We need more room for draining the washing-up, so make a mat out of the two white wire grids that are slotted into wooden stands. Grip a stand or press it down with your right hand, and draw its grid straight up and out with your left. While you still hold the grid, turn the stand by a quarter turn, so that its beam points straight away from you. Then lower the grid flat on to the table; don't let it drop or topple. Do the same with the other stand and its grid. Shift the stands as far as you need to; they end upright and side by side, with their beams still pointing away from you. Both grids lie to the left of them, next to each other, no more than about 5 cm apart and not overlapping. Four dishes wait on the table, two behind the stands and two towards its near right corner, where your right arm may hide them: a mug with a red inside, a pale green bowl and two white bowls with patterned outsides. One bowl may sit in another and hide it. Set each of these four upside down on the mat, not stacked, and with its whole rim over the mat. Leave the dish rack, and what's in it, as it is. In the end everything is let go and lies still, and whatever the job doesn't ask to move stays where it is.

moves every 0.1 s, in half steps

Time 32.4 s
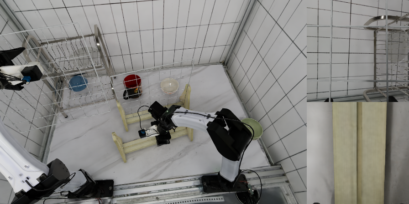C557 R499712331468594492472499596078 L405586348526524593506596473053

R499530497
R500522500
R498518499
R498518499
R501518498
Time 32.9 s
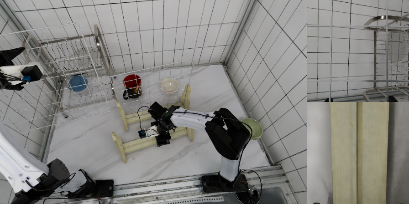C557 R499713331468594492472499596078 L405586348526524593506596473053

R501518498
R501516498
R501510498
hold
hold
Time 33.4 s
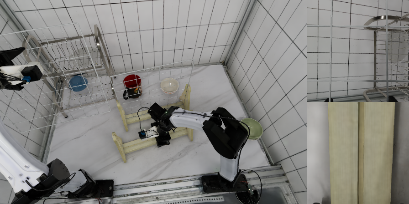C557 R499715331469594491471500596078 L405586348526524593506596473053

hold
hold
R500500500500500500460
R500500500500500500460
R500500500500500500460
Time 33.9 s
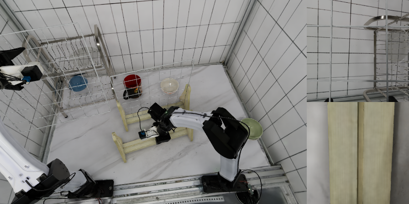C557 R499715331469594491471500596047 L405586348526524593506596473053

R500500500500500500460
R500500500500500500460
R500500500500500500460
R508492493498500496490
R519486488494498494490
R527464490494498494490
R534440494494498494490
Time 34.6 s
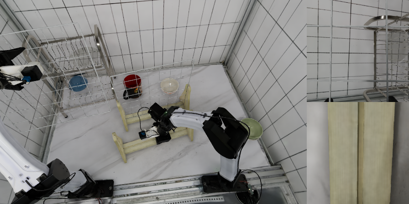C557 R500715331470595490471501596047 L405586348526524593506596473053

R539412497494500499490
R536386502497502505490
R525360508500506516490
R518342508502508524490
R517330507501510531490
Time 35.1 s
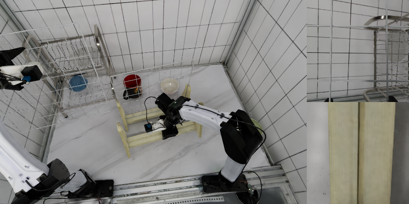C557 R507698332467594489475503597047 L405586348526524593506596474053

R519326504501512533490
R521322500499512537490
R523322497501514538490
R525322496500514539490
R526322494502514540490
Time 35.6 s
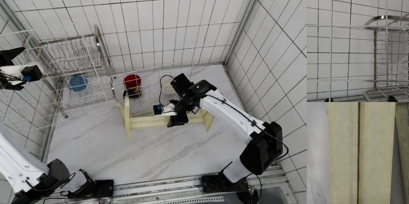C557 R513669336450586495486498599047 L405586348526524593506596474053

R531322495504516541490
R534322494504518541490
R539326500504522544490
R543328509504526544490
R551340523504532541490
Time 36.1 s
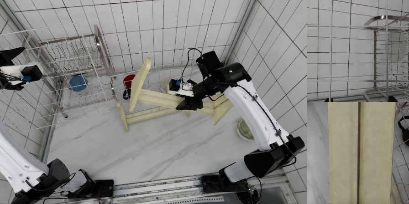C557 R522641343433573509504492600047 L405586348526524593506596473053

R556348535505536540490
R554382538501534533490
R548414542497530529490
R543436541493528524490
R528448528496520519490
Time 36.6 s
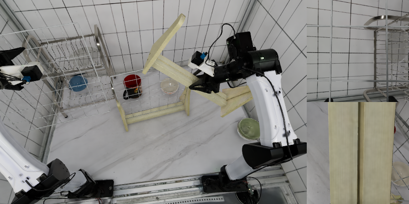C557 R535624354427563527529493595047 L405586348526524593506596473053

R534448529499520518490
R540450530502522517490
R554446543503528518490
R541456533504522514490
R541460533502520513490
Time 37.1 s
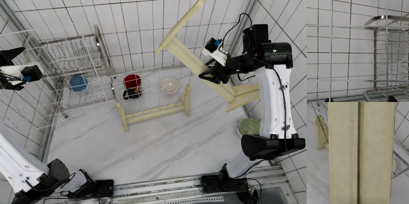C557 R545621363430561538545496589047 L405586348526524593506596473053

R547466534501522510490
R560468544501526510490
R550472534502522508490
R547482534500522507490
R549488535500524504490
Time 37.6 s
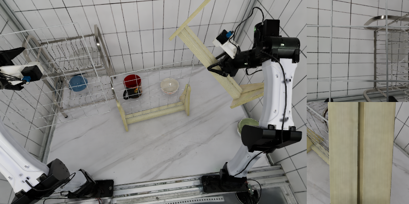C557 R556621371435561545558501582047 L405586348526524593506596473053

R562492545499528502490
R553490540500524500490
R552500542499524497490
R550512541496524495490
R556518547495526493490
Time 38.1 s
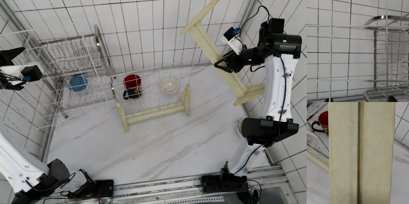C557 R566626380442565550569506572047 L405586348526524593506596473053

R549510543499524495490
R547518546498522492490
R546522548498524492490
R549528554499524490490
R543518546502522492490
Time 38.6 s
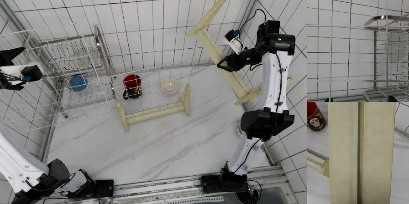C557 R574636387451572549577510563047 L405586348526524593506596473053

R545524547501522491490
R544532548498522492490
R547544558496524491490
R539534548498520492490
R540536546499522490490
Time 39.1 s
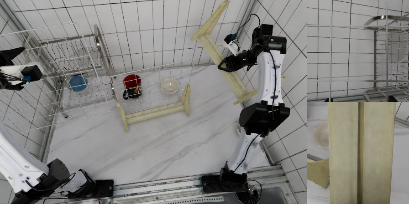C557 R580647394459578547584512553047 L405586348526524593506596473053

R541536545499522490490
R545546549497524489490
R537534544501520491490
R538542545499522490490
R539544544499522490490
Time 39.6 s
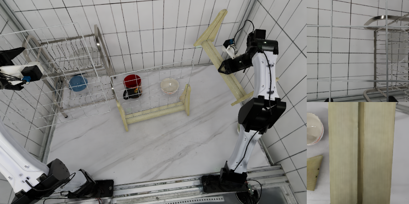C557 R585658400467583544589512543047 L405586348526524593506596473053

R543550550500524488490
R535538543501520491490
R536542542499520490490
R536544542500522488490
R539552544501524487490
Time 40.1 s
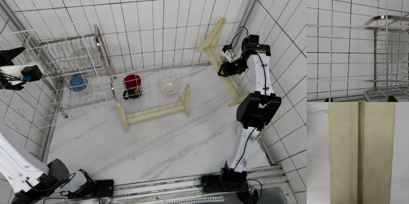C557 R590672404475588540594511533047 L405586348526524593506596473053

R533536538503520488490
R535542539502520489490
R539546541501520487490
R542556543499522486490
R534540536501518487490
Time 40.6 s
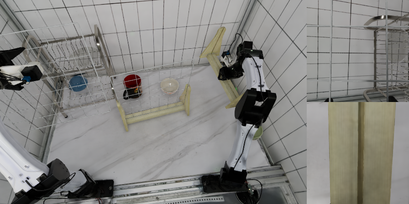C557 R595686408484592535597508523047 L405586348526524593506596473053

R536540537503518488490
R539536544505520487490
R544542551506520485490
R537528544508516486490
R536530546510514487490
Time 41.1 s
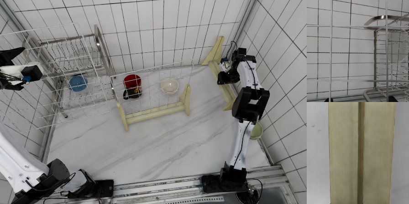C557 R600700411490595530599505515047 L405586348526524593506596473053

R533522547513514486490
R532516549514512487490
R525522540512510491490
R519516532511508493490
R514504527513506494490
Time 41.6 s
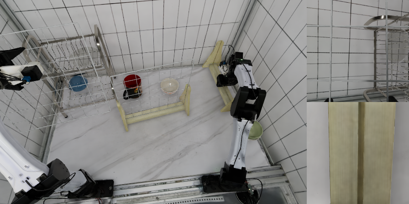C557 R602709414494595530599503512047 L405586348526524593506596473053

R513506521511506493490
R512506519510506494490
R512500519510504494490
R513492521513504494490
R511492520510504494490
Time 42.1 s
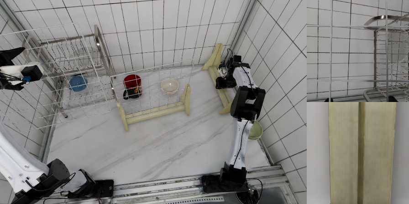C557 R602714414494595530599502511047 L405586348526524593506596473053

R510494515507504495490
R509492512506504494490
R508494509506504494490
R509498508505504496490
R509496508505504496490
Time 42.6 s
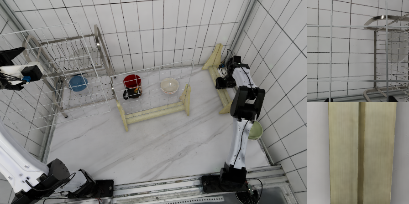C557 R602715415495595531599502512047 L405586348526524593506596473053

R508496507505504496490
R507496508505504496490
R507496508505504496490
R508496507504504498490
R508496507504504498490
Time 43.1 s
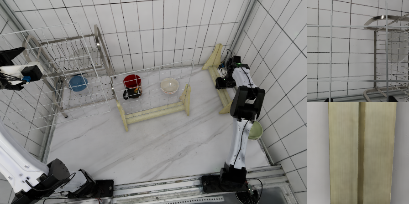C557 R602715415496595531599501511047 L405586348526524593506596473053

R508496507504504498490
R508496507504504498490
R508494507
R506494506
R506494506
R506496506
R506494506
R506494506
R504496505
R504496505
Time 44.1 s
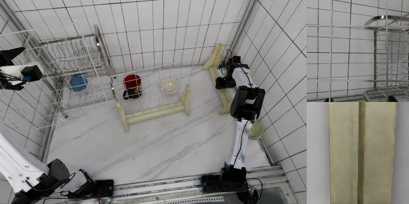C557 R602715415496595531599500511047 L405586348526524593506596473053

R503496506
R502496504
R501496503
R497496501
R496496502
R496496502
R497496501
R496496502
R497496501
R497496501
R497496501
R496496502
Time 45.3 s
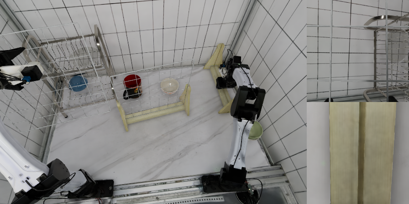C557 R603715416498595532600500508047 L405586348526524593506596473053

R497496501
R499498502502498501504
hold
R498498503503500502525
R497496510505500503525
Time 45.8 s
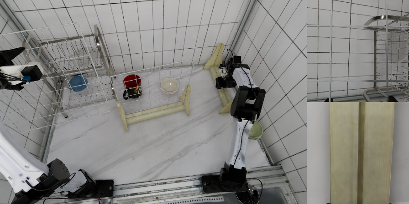C557 R604715417498594534600499510062 L405586348526524593506596473053

R496472507510500503521
R494450499513500505505
R495422497519502504500
R498396496525502505500
R499382509534506501500
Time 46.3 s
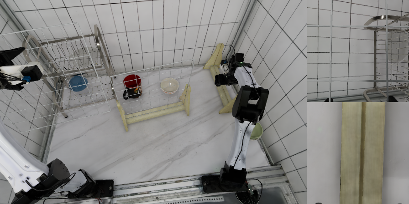C557 R603705418497590543599498511074 L405586348526524593506596473053

R498384515539508500500
R470428496532506500500
R442464480526504503500
R421490468519502504500
R412494465520500505483
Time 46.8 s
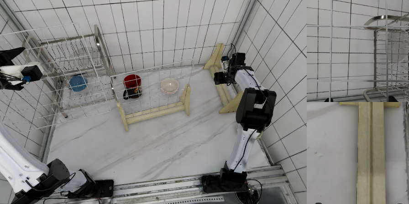C557 R595696415497582557599496510071 L405586348526524593506596473053

R418488462524502502483
R430484457527504502490
R458478473524506502500
R463480469526504503484
R465490457525504505484
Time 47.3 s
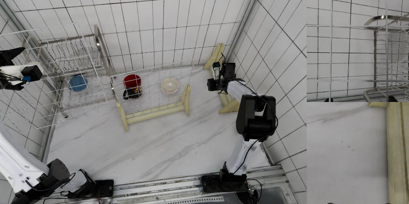C557 R583696406495575566599496513047 L405586348526524593506596473053

R456502433522502506491
R462496450519502504500
R465490452523502504484
R470490448523504504484
R466502427522504506491
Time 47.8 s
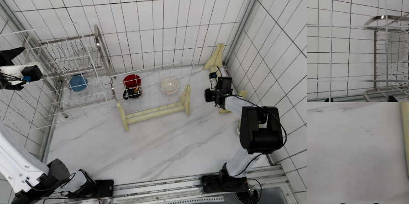C557 R575698393492569572599496515028 L405586348526524593506596473053

R472498444518504506500
R471494446521504508484
R471494442521504508484
R466500423521504508491
R474498441518504506500
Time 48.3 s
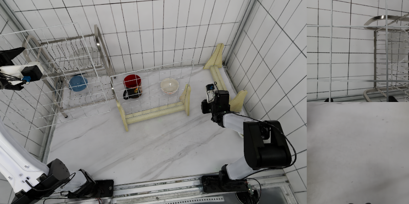C557 R568700379488562578598497517012 L405586348526524593506596473053

R471494446521504508488
R467494446523506509488
R456500428523504509500
R443498443520502509500
R436496463520500509500
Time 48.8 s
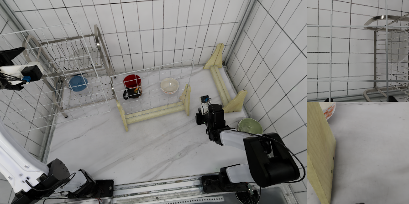C557 R557700367483552583598497522000 L405586348526524593506596473053

R434498478517500510500
R451504481513504510500
R464516486505506507500
R474520489501506505500
R477522491500504504500
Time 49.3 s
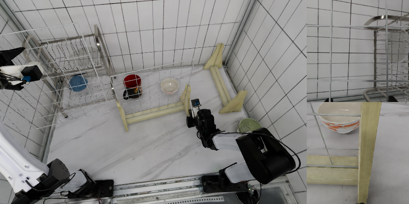C557 R545700366477546586596499527000 L405586348526524593506596473053

R482520492
R487514495501504503500
R489510496
R490510497499504502500
R488510497
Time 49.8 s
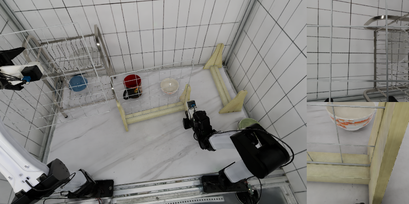C557 R540702365475546585596498529000 L405586348526524593506596473053

R487508499498504503500
R491510499
R499510497498504503500
R504510498498506503500
R505508496500506504500
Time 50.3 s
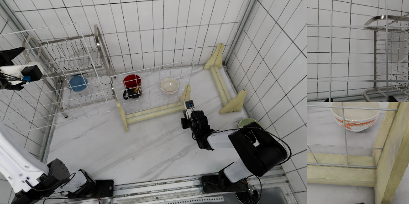C557 R538702365474546585595499530000 L405586348526524593506596473053

R505508496498506503500
R505508496
R506510494
R503510495
R503508495
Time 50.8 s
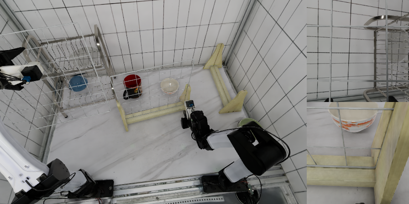C557 R538703365475546585596500527000 L405586348526524593506596473053

R503508495
R503506495
R503504495
R502504497
hold
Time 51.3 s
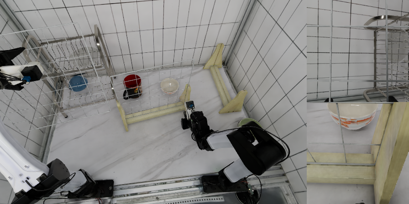C557 R539703365476547585596500527000 L405586348526524593506596473053

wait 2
R496498507504498500500
R493496517506498501500
R490510529504496500500
R488518541
R491514548502496501500
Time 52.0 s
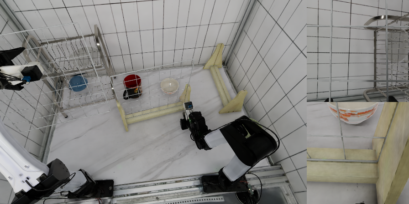C557 R538709367476549584596500527000 L405586348526524593506596473053

R496502551505496503500
R508488542508494502500
R517486531508494502500
R525486521506492501500
R530488515504492500500
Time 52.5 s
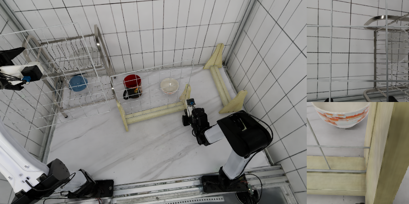C557 R542709372475547585596500528000 L405586348526524593506596473053

R536492509503492499500
R544494505
R546494504
R546490504
R545486506
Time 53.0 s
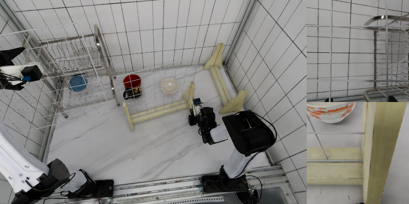C557 R550710373474548584596501529000 L405586348526524593506596473053

R544484505
R532482505505498499500
R526480506507498500500
R518480506506496501500
R519482504504496500500
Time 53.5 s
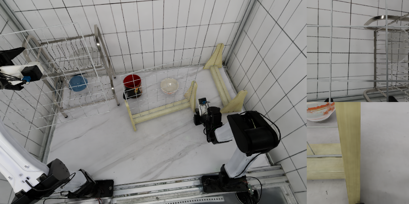C557 R557710373476548584596500527000 L405586348526524593506596473053

R516482505504496500500
R512484503504496500500
R511486502
R513488501
R509488501
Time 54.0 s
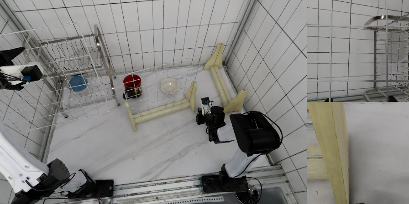C557 R561710374477548585597500526000 L405586348526524593506596473053

R504488500
R498488499
R498488499
R500488500
R500488500
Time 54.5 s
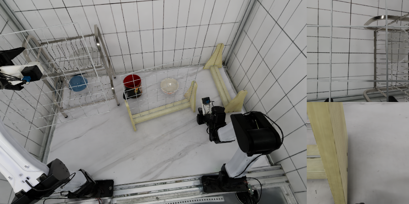C557 R561709374476547585596500527000 L405586348526524593506596473053

R500490500
hold
hold
R501504498
hold
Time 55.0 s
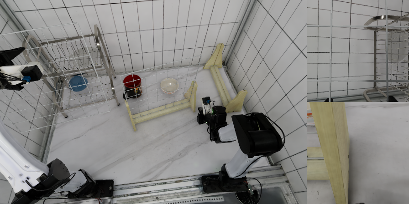C557 R561708374475546585596500528000 L405586348526524593506596473053

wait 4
R500498500
R499498497
R501490494506502501500
R503484490509502501500
R497482494514500504514
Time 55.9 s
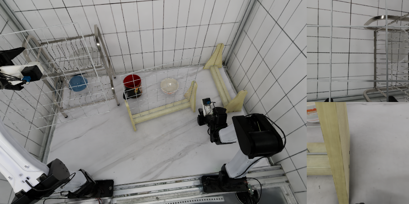C557 R561709372475547585596500528001 L405586348526524593506596473053

R491476504519498504505
R483482506520496505511
R475496504518492506506
R473516503509492505525
R467522504504492505519
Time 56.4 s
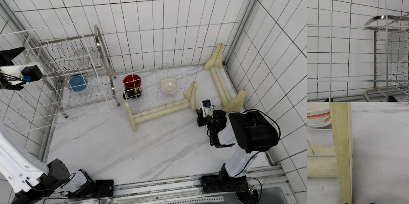C557 R560709372473541587595499530026 L405586348526524593506596473053

R467508520505494503524
R472500532507496504514
R479492536507498504508
R483490537507500504500
R486496529
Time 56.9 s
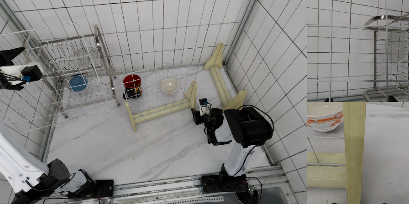C557 R556709376470538587594499533044 L405586348526524593506596473053

R485500526
R486504524
R488508521
R489512519
R490514517497502501500
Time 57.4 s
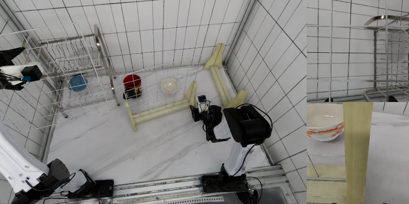C557 R554707380469535588594499534044 L405586348526524593506596473053

R490514513
R492514509
R493514508
R495514509
R496514507
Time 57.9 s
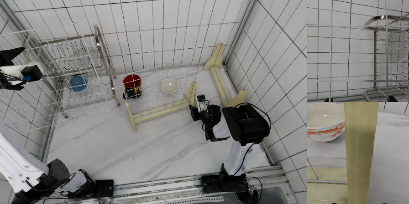C557 R554708381469536588594499534044 L405586348526524593506596473053

R497510505
R498504503
hold
hold
hold
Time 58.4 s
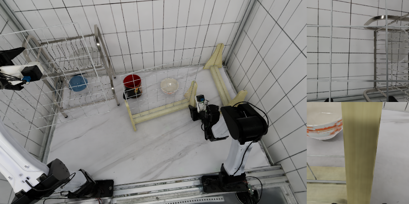C557 R553709381470537588594500533044 L405586348526524593506596473053

hold
hold
R500496500502500501460
R500496500502500501460
R500498500502500501476
R502498501500500500490
